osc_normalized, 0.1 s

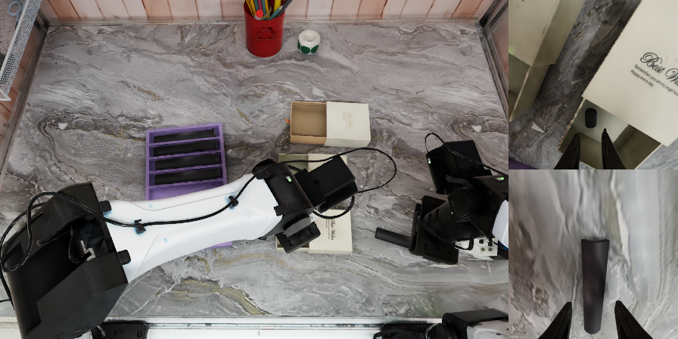R 176 -286 32, 1 1 -100, -95 30 -1, 43. L 209 -51 41, 18 -12 -98, -87 -48 -10, 22. Camera 29 8 693, 40 1 -92, 0 -100 -1

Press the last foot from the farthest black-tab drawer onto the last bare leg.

[0.000, 0.001, -0.013, 0.000, 0.000, 0.000, 0.07, 0.001, 0.000, -0.007, 0.000, 0.000, 0.000, 0.55]
